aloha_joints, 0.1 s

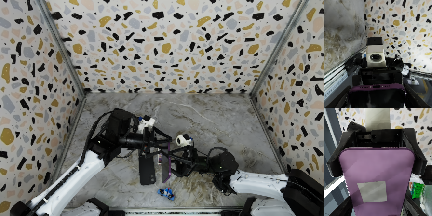R joints 52 75 24 72 -36 108, 134 31 301, 1 96 29, -7 29 -96, 71. L joints -28 64 54 -21 56 -66, 192 42 301, 3 -96 -28, 3 -28 96, 72. Camera -138 62 889, 65 -1 -76, 0 -100 1
[-0.493, 1.113, 0.949, -0.370, 0.975, -1.151, 0.77, 0.913, 1.314, 0.417, 1.261, -0.632, 1.881, 0.76]

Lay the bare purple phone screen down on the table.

[-0.493, 1.112, 0.949, -0.368, 0.975, -1.152, 1.00, 0.913, 1.314, 0.417, 1.260, -0.633, 1.881, 0.59]
